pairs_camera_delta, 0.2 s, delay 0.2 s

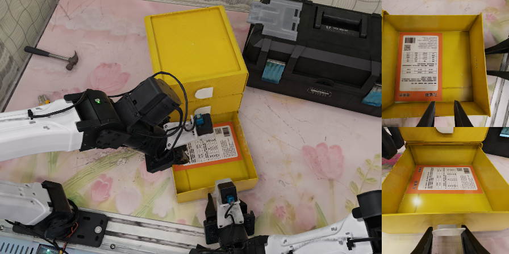R 63 157 713, -18 -58 80, 98 -17 10, 38. L -19 59 685, 53 33 78, 18 86 -48, 25. Camera 744, 1 -48 -88

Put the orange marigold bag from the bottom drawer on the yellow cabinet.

R: position x=+2 y=-1 z=+1 rotation rx=+0.2 ry=+0.7 rz=-0.2 grip=-11 | L: position x=+8 y=-4 z=+2 rotation rx=+1.4 ry=+0.4 rz=-0.9 grip=+1
